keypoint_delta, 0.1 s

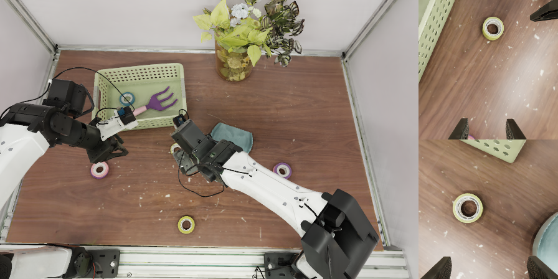R -42 692 243, -26 88 41, 85 1 52, 68. L -233 629 234, 44 89 10, 49 -14 -86, 35. Camera 777, 1 93 38, 100 -1 0

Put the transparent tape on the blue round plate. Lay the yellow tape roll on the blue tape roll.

R491505502505501506497499500 L515504459498502513489496519
